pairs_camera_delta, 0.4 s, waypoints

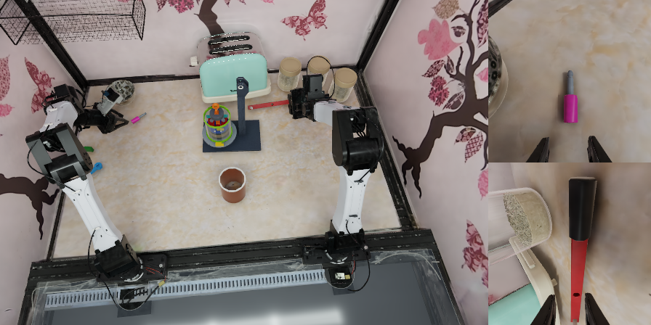R 176 -232 1079, -27 -29 92, 14 93 33, 28. L -454 -161 1062, 54 -9 84, 66 66 -36, 32. Camera 915, -1 -45 -89

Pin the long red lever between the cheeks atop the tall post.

R: position x=+2 y=+0 z=+9 rotation rx=-0.5 ry=-0.5 rz=-0.3 grip=-1 | L: rotation rx=+0.1 ry=-0.1 rz=+0.0 grip=-1
